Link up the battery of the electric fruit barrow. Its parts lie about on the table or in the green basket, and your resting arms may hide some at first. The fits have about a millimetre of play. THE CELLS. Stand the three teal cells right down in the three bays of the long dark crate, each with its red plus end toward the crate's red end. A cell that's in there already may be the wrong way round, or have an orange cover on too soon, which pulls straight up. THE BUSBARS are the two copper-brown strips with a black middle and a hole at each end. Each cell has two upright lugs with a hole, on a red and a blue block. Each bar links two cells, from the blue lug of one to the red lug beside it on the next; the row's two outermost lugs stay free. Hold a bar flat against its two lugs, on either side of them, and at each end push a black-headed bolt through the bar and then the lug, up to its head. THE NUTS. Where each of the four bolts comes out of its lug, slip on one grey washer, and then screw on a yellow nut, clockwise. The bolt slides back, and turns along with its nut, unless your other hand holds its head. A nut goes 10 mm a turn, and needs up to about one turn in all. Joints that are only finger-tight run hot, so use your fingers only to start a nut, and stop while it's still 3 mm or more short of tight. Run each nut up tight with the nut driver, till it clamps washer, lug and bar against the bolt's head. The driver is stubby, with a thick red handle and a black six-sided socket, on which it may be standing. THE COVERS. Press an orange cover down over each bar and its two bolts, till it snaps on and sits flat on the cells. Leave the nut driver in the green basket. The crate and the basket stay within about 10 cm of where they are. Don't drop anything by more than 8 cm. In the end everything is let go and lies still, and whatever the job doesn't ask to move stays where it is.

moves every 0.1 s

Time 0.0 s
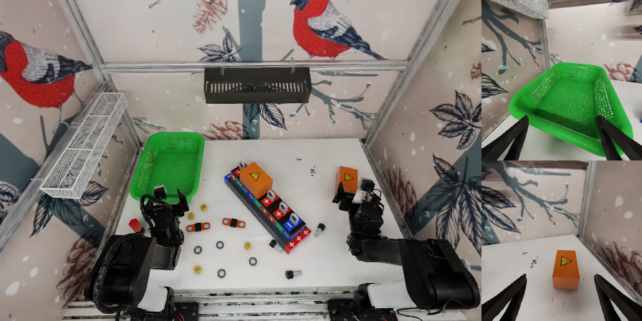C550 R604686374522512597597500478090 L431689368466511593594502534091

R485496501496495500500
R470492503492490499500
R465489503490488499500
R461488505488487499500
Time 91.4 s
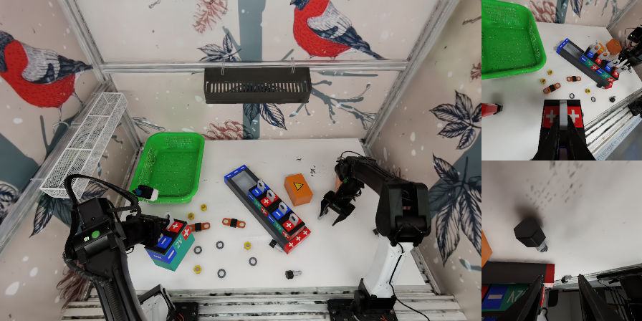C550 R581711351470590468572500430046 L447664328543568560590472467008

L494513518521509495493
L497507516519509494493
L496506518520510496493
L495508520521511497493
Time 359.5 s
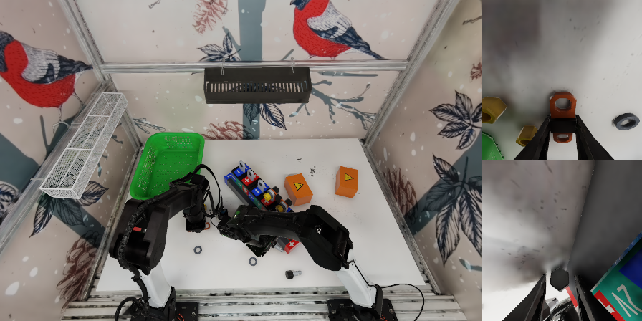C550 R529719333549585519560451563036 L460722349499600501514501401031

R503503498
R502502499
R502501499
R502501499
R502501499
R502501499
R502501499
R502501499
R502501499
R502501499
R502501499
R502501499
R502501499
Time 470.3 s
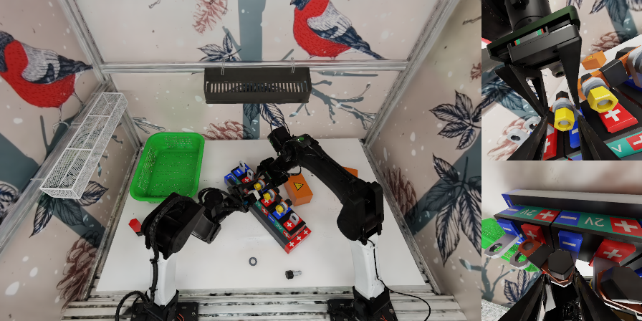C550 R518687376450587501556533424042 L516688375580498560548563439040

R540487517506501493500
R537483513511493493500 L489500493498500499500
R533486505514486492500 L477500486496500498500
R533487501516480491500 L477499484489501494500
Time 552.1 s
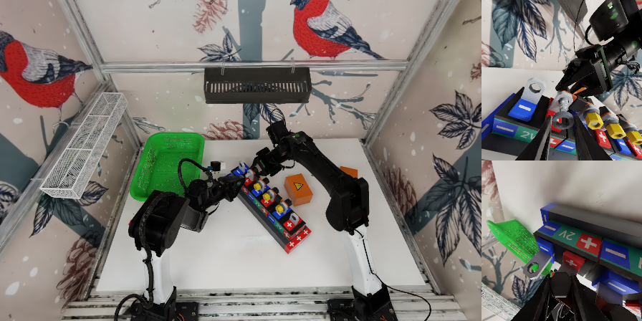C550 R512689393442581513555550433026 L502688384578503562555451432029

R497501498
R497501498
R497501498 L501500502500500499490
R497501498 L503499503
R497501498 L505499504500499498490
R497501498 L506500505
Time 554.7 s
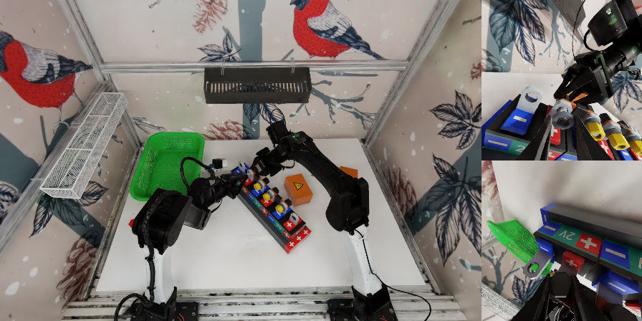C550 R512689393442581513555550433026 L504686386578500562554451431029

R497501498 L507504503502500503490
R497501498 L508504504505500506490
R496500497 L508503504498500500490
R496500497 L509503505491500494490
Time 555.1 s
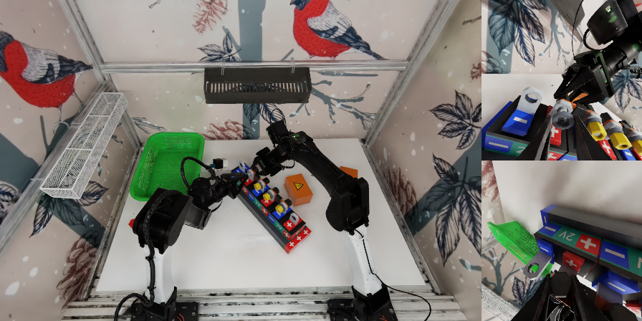C550 R513690393443581513555550433026 L505686387578500562555453431029

R496500497 L500500500500500500490
R495500496 L500500500500500500490
R495500496
R495500496
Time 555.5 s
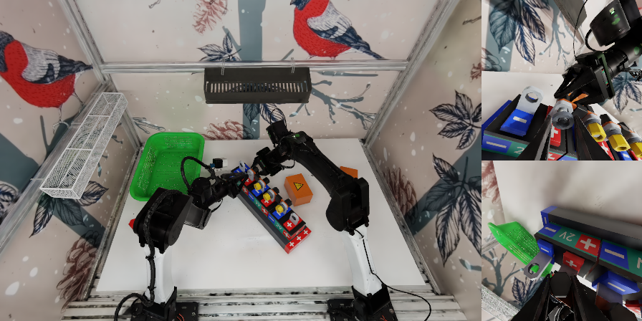C550 R513690393444581514555550433026 L505686387578500562554450432029

R495500496 L498501498
R495500496 L495502497
R495500496 L494502496501500502490
R496500497 L494503494
R496500497 L494504491500501503490
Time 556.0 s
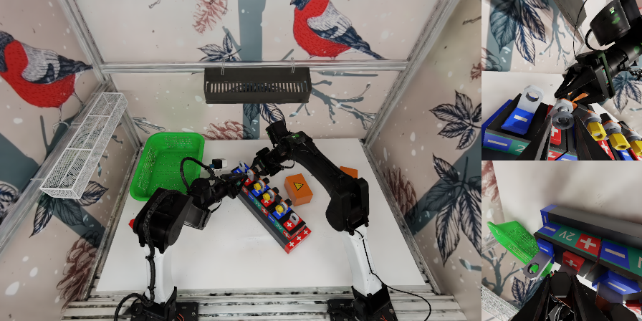C550 R512689393443581514555549433026 L504686386578499562554450432029

R497500498 L494504491
R497501498 L495500493
R497501498 L497497494
R497501498 L498495494
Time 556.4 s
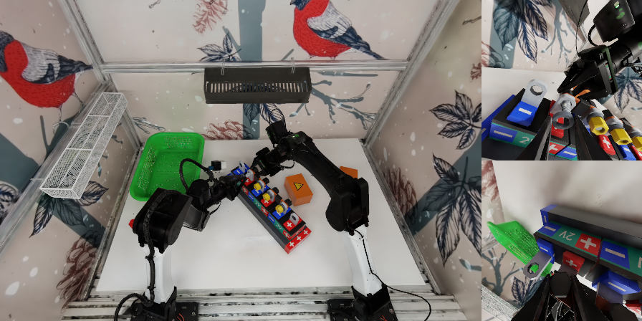C550 R512689393443581513555549433026 L503688386578501563555450433029

R497500498 L498495494
R497501498 L498495494
R497501498 L499495496
R497501498 L500497498
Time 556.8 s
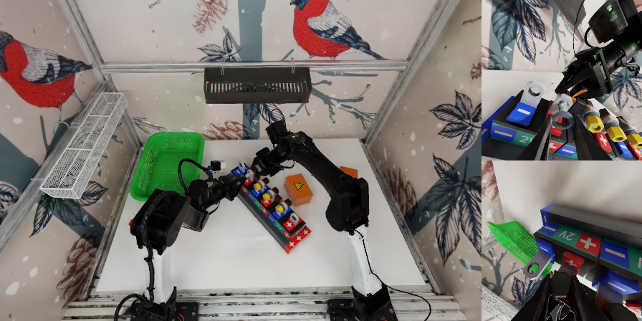C550 R512689393443581513555549433026 L503687385579500562554452431029

R497501498
R497501498 L500503499
R497501498 L500503500
R497501498 L499502500
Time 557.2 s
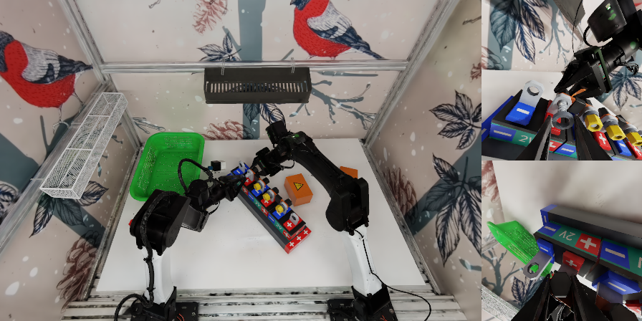C550 R512689393443581513555549433026 L503687384579501561554452431029

R497501498
R497501498
R497501498
R497501498
R497501498 L503500501
R497501498 L506500502499499499490
R497500498 L508501503
R497501498 L506500504
R497501498 L505500504
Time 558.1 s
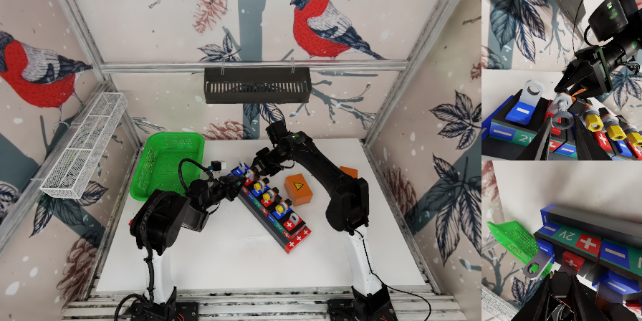C550 R512689393443581513555549433026 L503687384579501562555452431029

R497501498 L504500504
R497501498 L504500504
R497500498 L504500504
R497501498 L503500504
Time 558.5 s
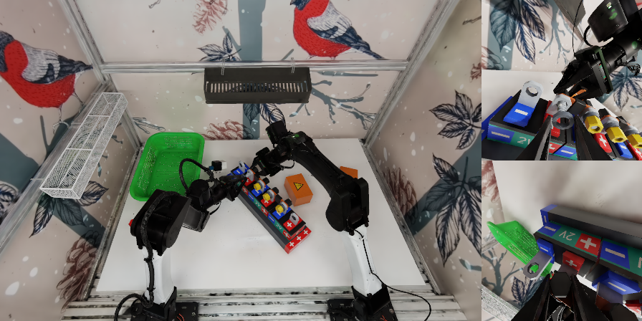C550 R512689393443581513555549433026 L504686385578501562555452431029

R497501498 L502501504
R497501498 L500504502
R497500498 L500505501
R497501498 L500506500
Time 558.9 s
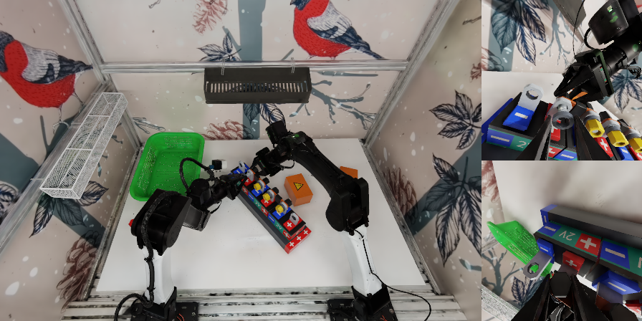C550 R512689393443581513555549433026 L504686385578501563555452432029

R497501498 L501504500
R497501498
R497501498
R497501498
R497501498
R497500498 L501499501
R497501498 L502499502
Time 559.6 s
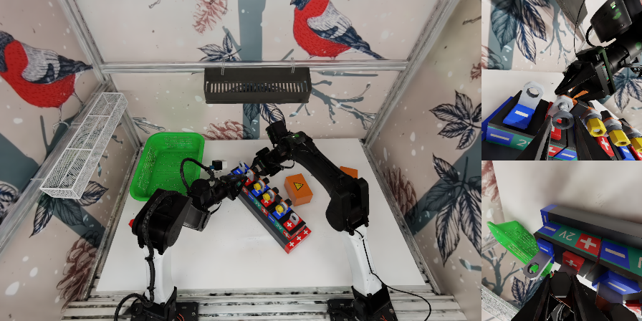C550 R512689393443581513555549433026 L504687386578501563555451432029

R497501498 L504500503
R497501498 L504501503
R497501498 L504502502
R497501498 L503501503
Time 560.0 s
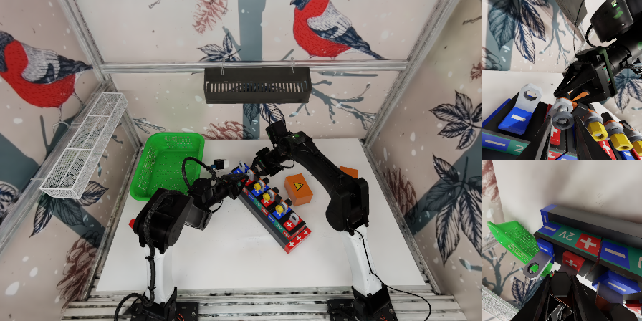C550 R512689393443581513555549433026 L505687386578501562555451432029

R497501498 L503500503503500503490
R497501498 L504500504506500505490
R497501498 L504500503500500500490
R497501498 L504500503492500494490
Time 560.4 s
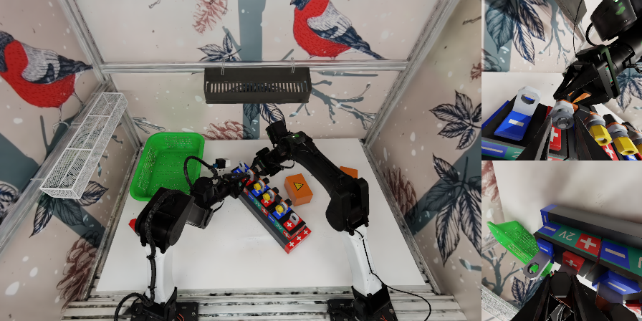C550 R512689393443581513555549433026 L507687387578501562555452432029

R497501498 L504500503498500499490
R497500498 L504500504506500505490
R497501498 L504500504505500504490
R497501498 L504500503500500500490
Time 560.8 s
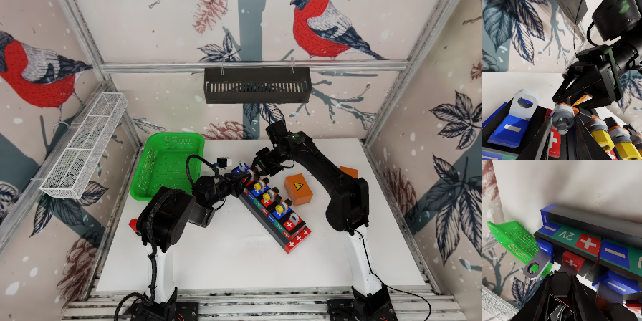C550 R512689393443581513555549433026 L508687388579501562555452431029

R497501498 L503501503
R497501498 L503501503
R497501498 L503501503
R497501498 L502500503
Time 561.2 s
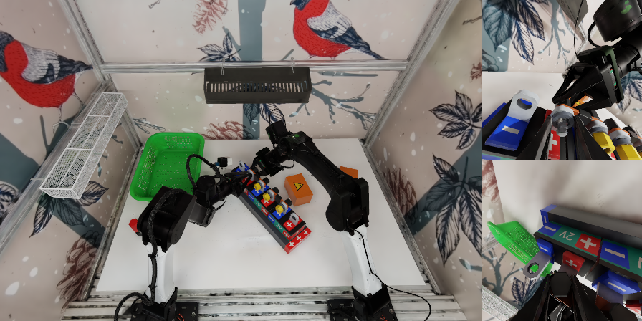C550 R512689393444581514555549433026 L508687389579501562554451432029

R497501498 L502500502
R497500498 L502500502
R497501498 L502500502
R497501498 L502500502
R497501498 L502500502
R497500498 L502500502
R497500498 L502500502500499500514
R497501498 L502500502500499500514
R496500498 L502500502500499500513
R497501498
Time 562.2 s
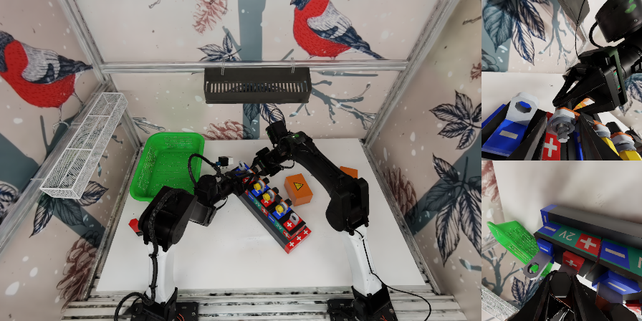C550 R512689393444581514555549433026 L509687390578501563555451432042

R497501498
R497501498 L499501498
R497501498 L499501498
R497501498
R497501498
R497501498
R497501498
R497501498
R497501498
R497501498
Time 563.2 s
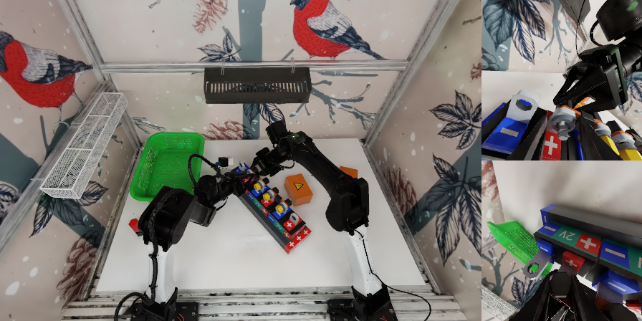C550 R512689393444581514555549433026 L509687389578502563555451433042

R497501498
R497501498
R497501498 L499498501
R497501498 L500498501
R497501498 L500498501
R497501498
R497501498
R497501498
R497501498 L487499492
R497501498 L474499485
R497501498 L478499484
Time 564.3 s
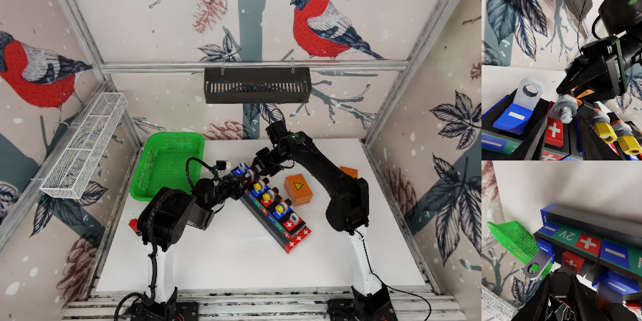C550 R512689393444581514555549433026 L505691386578504563556449434042

R497501498 L474494486499495502500
R497501498 L474495485499491504500
R497501498 L470503483495486508500
R497501498 L469512485493483512500
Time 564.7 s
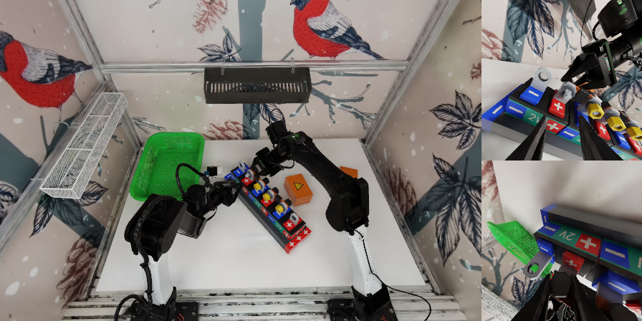C550 R512689393444581514555549433026 L498690380573509568562449440042

R497501498 L466519489491480515500
R497501498 L464525490489480518500
R497501498 L463528489488480520500
R497501498 L462530489487480521500
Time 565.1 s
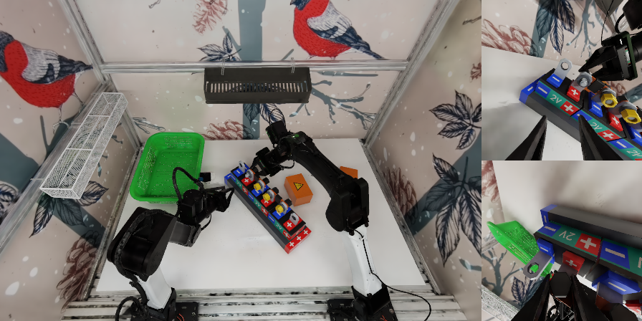C550 R512689393444581514555549433026 L488695376557524579578455457042

R497501498 L461532487487481522500
R497501498 L461533485486482523500
R497501498 L462534483486484525500
R497501498 L463533482486485525500
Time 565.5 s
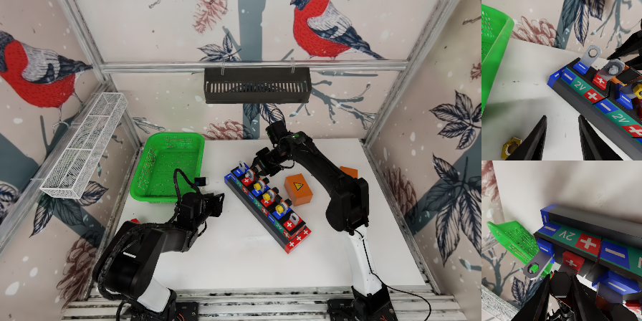C550 R512689393444581514555549433026 L478701373537541583591467476042

R497501498 L471527485489489520500
R497501498 L473526485489491519500
R497501498 L474523485489492518500
R497501498 L476519485490492518500
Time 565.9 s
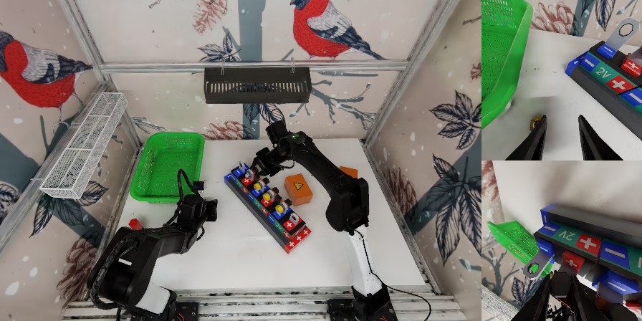C550 R512689393444581514555549433026 L471707370522554582597480487042

R497501498 L481514488493494514500
R497501498 L484511490494496513500
R497501498 L484510491495496511500
R497501498 L485508491495496511500
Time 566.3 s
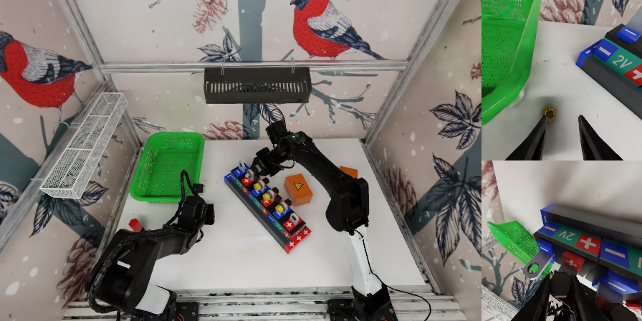C550 R512689393444581514555549433026 L467710368513560579599489491042

R497501498 L487506492496497510500
R497501498 L488506492496497510500
R497501498 L488505493496497510500
R497501498 L488505493496497509500
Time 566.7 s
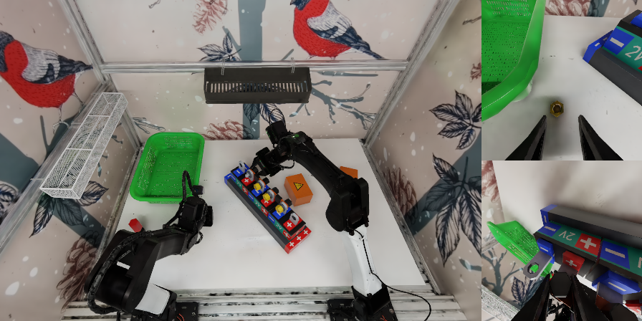C550 R512689393444581514555549433026 L464712366507563577600496494042

R497501498 L490503494497498507500
R497501498 L493500496498499506500
R497501498 L495499497499499505500
R497501498 L496498497499499504500
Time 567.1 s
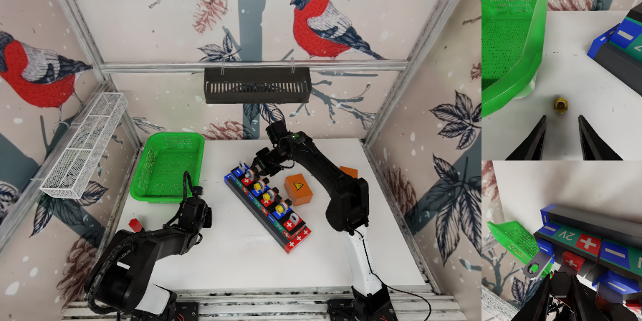C550 R512689393444581514555549433026 L463713365504564576600499495042

R497501498 L497498498499499503500
R497501498 L497498498
R497501498 L498497499
R497501498 L499497500
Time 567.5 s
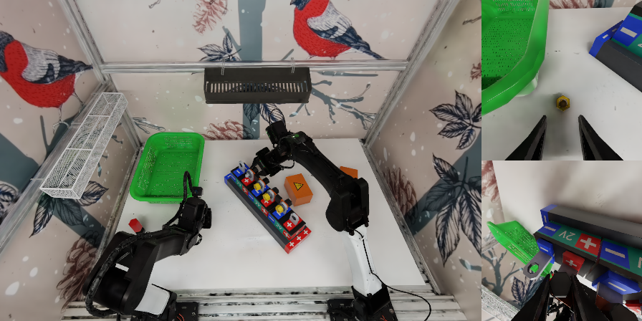C550 R512689393444581514555549433026 L462713364503565576600501496042

R497501498 L500498501
R497501498 L500498502
R497501498 L500498502
R497501498 L501498502
